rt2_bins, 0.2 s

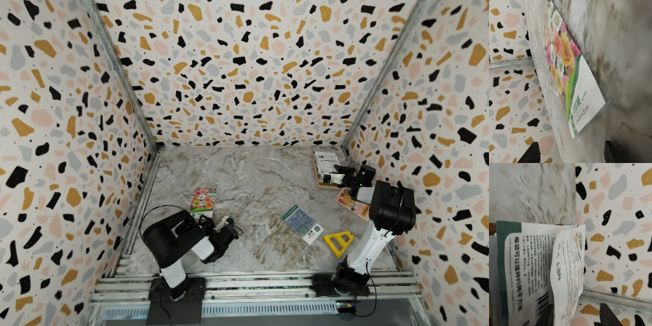R 492 -414 100, 90 20 -39, 40 -4 91, 36. L 258 236 30, 83 41 -38, -34 -16 -93, 48. Camera -132 77 902, 64 -3 -76, -3 -100 2

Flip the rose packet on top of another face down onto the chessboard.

0 107 124 139 128 129 129 121 134 130 128 128 128 128 125
